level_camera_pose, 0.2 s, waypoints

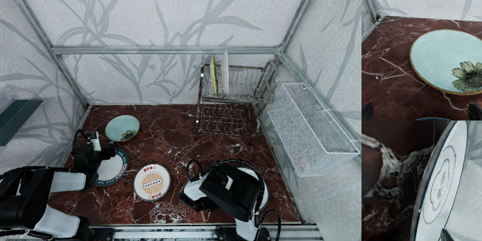R 216 772 201, 82 52 26, 48 -85 19, 40. L -394 714 432, -14 41 90, 99 0 15, 94. Camera 799, 0 77 64, 100 0 0
R554693300582552526548415519040 L402679358486541590599500515094

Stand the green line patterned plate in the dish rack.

R554694302578556527553417517040 L402678358486540590599500515094
